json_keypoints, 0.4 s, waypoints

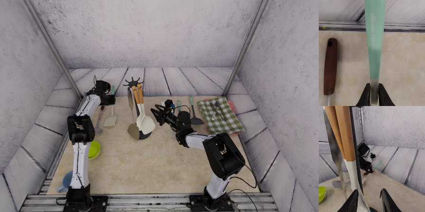R 403 -33 256, 62 78 12, 79 -61 -7, 30. L 625 284 75, 55 -10 -83, -2 -99 11, 11. Camera -148 -54 891, 67 0 -74, -1 -100 0
{"right": {"points": [329.2, -126.5, 242.0, 383.4, -17.6, 257.7, 423.0, -48.5, 254.2]}, "left": {"points": [559.0, 296.0, 174.0, 624.9, 268.5, 76.3, 625.4, 299.0, 72.9]}}

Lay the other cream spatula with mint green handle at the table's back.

{"right": {"points": [320.9, -118.0, 243.0, 366.1, -7.4, 270.6, 408.0, -35.7, 269.0]}, "left": {"points": [565.8, 292.9, 133.8, 629.8, 272.3, 33.5, 629.6, 297.7, 31.4]}}
